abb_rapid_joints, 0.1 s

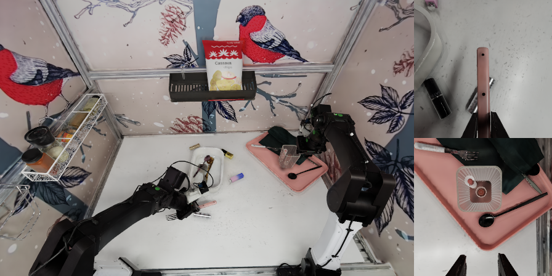R joints -11 111 110 -72 0 -6, 422 -387 193, 28 -4 -96, -10 -99 1, 30. L joints -31 80 47 -31 25 32, 230 80 100, 11 -56 -82, -94 -32 9, 12. Camera -79 30 817, 70 0 -72, -2 -100 -2
T_ROB_R: MoveAbsJ [-10.6,111.1,110.5,-72.3,-0.2,-5.7], vmax, fine, tool0;
T_ROB_R: g_MoveTo 29.9;
T_ROB_L: MoveAbsJ [-31.4,79.9,47.4,-31.0,25.2,31.5], vmax, fine, tool0;
T_ROB_L: g_MoveTo 12.4;

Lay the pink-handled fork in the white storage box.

T_ROB_R: MoveAbsJ [-10.7,112.0,111.2,-71.5,-0.8,-6.2], vmax, fine, tool0;
T_ROB_R: g_MoveTo 29.4;
T_ROB_L: MoveAbsJ [-31.1,84.0,54.5,-24.4,19.5,22.8], vmax, fine, tool0;
T_ROB_L: g_MoveTo 0.2;
